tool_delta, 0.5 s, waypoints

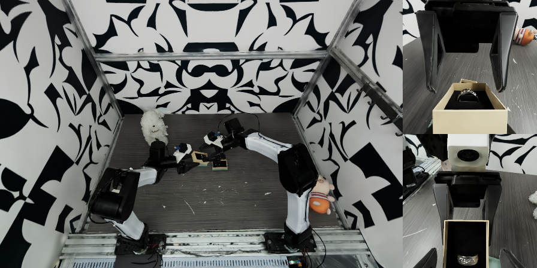R 13 720 460, -91 34 -24, -26 1 97, 64. L -24 747 446, 94 22 26, 27 -2 -96, 46. Camera 886, 0 78 63, 100 0 0

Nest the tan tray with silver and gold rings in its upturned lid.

R492498506500499502499 L500500500500500500498
